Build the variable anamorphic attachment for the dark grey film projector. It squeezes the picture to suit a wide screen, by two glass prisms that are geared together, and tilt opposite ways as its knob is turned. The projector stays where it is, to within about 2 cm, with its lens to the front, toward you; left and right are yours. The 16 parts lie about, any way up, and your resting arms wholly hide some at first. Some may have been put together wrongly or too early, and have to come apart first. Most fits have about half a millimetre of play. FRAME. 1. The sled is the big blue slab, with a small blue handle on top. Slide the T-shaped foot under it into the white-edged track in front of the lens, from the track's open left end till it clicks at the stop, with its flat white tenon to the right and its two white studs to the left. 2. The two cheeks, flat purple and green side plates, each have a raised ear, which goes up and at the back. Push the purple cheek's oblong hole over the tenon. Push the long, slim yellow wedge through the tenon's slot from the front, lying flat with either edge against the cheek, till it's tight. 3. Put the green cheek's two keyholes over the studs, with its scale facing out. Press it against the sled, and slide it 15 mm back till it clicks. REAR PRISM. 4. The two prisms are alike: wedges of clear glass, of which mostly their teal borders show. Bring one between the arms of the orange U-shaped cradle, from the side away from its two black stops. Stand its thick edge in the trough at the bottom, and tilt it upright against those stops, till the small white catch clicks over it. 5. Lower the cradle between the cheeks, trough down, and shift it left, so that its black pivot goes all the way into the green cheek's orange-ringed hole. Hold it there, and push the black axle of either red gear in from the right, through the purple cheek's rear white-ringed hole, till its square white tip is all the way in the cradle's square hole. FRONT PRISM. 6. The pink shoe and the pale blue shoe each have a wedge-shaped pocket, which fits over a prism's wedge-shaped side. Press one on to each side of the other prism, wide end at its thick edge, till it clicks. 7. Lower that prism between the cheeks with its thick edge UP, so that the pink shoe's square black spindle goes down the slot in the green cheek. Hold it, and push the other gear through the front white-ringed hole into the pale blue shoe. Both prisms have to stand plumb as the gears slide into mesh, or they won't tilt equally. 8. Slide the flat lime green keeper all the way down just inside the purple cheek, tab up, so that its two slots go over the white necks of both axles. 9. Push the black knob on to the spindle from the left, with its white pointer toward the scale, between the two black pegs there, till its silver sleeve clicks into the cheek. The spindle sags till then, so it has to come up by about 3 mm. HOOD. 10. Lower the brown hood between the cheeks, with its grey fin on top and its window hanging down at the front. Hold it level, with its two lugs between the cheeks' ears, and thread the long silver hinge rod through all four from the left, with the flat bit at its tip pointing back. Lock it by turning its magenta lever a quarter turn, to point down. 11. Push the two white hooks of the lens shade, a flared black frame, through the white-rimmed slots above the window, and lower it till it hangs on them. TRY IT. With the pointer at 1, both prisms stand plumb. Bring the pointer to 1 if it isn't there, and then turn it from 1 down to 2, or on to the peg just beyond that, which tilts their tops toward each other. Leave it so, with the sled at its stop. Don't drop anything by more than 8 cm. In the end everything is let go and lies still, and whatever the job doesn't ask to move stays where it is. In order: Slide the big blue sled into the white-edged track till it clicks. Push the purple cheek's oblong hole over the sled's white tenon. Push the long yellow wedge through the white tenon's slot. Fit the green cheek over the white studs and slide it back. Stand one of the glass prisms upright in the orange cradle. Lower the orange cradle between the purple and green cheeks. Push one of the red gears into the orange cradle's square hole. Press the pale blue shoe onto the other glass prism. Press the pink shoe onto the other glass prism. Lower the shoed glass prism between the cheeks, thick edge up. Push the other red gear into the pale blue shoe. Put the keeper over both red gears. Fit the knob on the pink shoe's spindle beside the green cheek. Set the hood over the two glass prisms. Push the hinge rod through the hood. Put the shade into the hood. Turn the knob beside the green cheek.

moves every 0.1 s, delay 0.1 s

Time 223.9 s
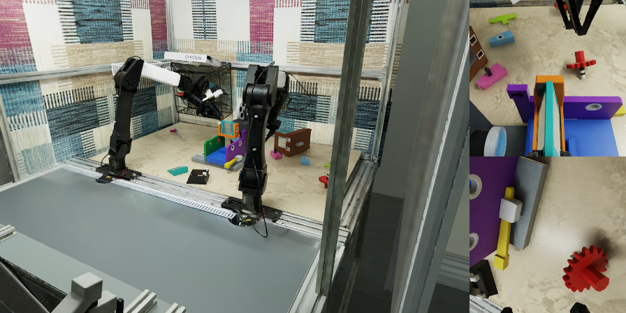C522 R527610565466593512592535483043 L489596598578547457451502413013

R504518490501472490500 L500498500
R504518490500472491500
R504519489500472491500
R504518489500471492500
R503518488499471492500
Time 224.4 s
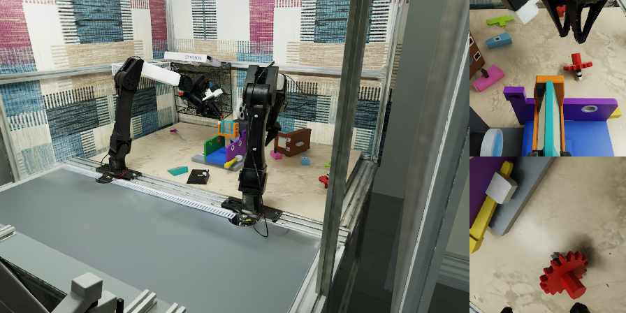C522 R528614564473596506595526515043 L488596597577546456450501413013

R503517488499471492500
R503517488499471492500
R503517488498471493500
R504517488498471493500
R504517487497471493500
